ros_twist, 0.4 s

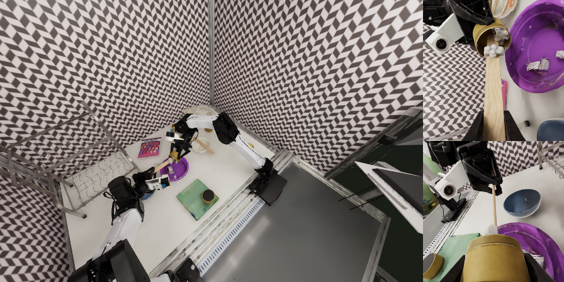R 404 -20 129, -32 92 -25, 88 19 -43, 62. L 392 114 155, 56 -74 -37, -37 18 -91, 19. Camera -33 141 765, 45 -45 -77, -71 -71 0

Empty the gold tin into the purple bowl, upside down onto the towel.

right_twist: {linear: {x: 0.000, y: 0.001, z: 0.006}, angular: {x: 0.01, y: -0.01, z: -0.01}}
right_gripper: {position: 0.022}
left_twist: {linear: {x: -0.041, y: 0.096, z: -0.002}, angular: {x: -0.47, y: -0.25, z: 0.04}}
left_gripper: {position: 0.000}
